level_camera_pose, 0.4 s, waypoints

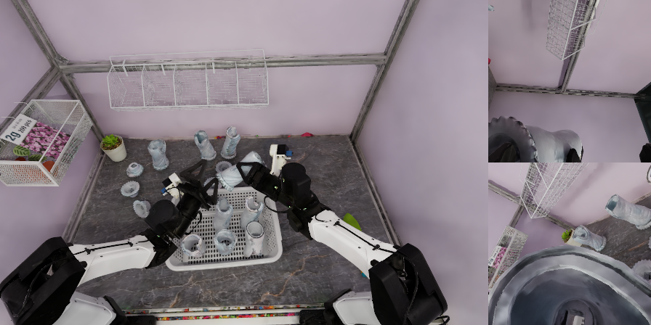R -1 609 480, -72 15 68, 45 84 29, 58. L -105 598 458, 44 -16 88, -23 -97 -6, 88. Camera 876, -1 77 64, 100 1 0
R500652370428515568545584529058 L474650364544484588477403494088

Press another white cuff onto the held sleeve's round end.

R508656388441515579566565537017 L462648365545484588476403495089
